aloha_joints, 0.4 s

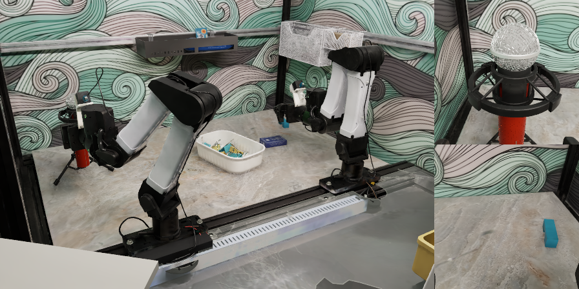R joints -2 90 11 75 5 0, 364 -330 149, 99 -12 -8, -12 -99 1, 94. L joints 36 64 14 48 32 0, 315 421 221, 100 6 -1, 6 -100 2, 80. Camera -756 567 603, 81 -43 -39, -47 -88 0
[0.626, 1.112, 0.253, 0.840, 0.556, -0.002, 0.86, -0.031, 1.573, 0.190, 1.305, 0.095, 0.002, 1.00]

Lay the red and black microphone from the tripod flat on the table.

[0.860, 1.252, 0.561, 0.666, 1.127, 0.015, 0.86, -0.031, 1.573, 0.190, 1.305, 0.095, 0.002, 1.00]
